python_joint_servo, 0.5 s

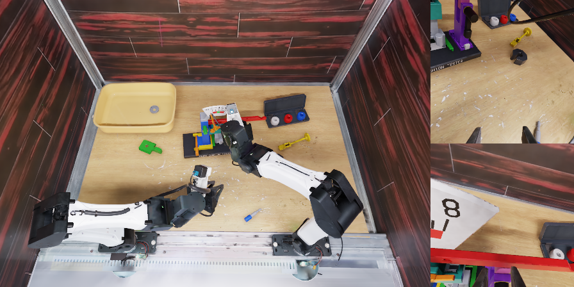R joints 43 90 59 2 38 7, 390 -71 207, 92 4 -39, 12 -98 19, 20. L joints -79 67 32 4 -33 -40, 160 -6 165, 68 -60 -43, -49 -80 34, 35. Camera -137 -15 981, 49 2 -87, 2 -100 -1
right.servo_j([0.756, 1.577, 1.029, 0.043, 0.661, 0.120])
right.gripper.move(0.020)
left.servo_j([-1.372, 1.161, 0.558, 0.071, -0.574, -0.695])
left.gripper.move(0.035)

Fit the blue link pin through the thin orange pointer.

left.servo_j([-1.483, 1.362, 0.666, -0.029, -0.510, -0.617])
left.gripper.move(0.036)
